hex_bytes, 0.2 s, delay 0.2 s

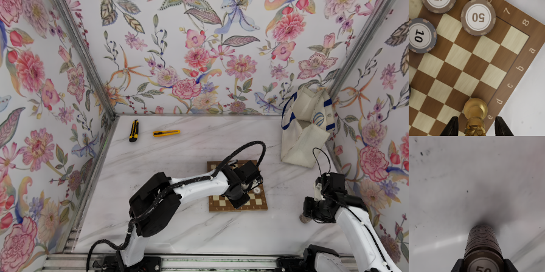R 404 814 302, 8 96 27, 96 0 -29, 38. L 134 821 359, 25 95 16, 52 1 -85, 36. Camera 888, 0 77 64, 100 0 0

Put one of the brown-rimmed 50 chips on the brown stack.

800800800800800800B868057FE8018008008009F1
